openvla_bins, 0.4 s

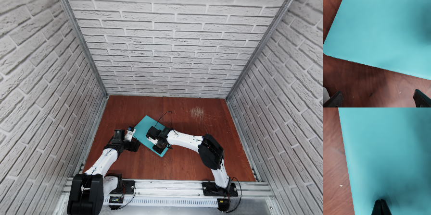R -17 284 898, -15 55 82, 59 -62 52, 0. L -196 244 904, 30 11 95, 93 20 -32, 91. Camera 918, 3 -62 -79

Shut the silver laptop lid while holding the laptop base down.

128 128 128 128 128 128 0 128 129 129 129 128 128 254
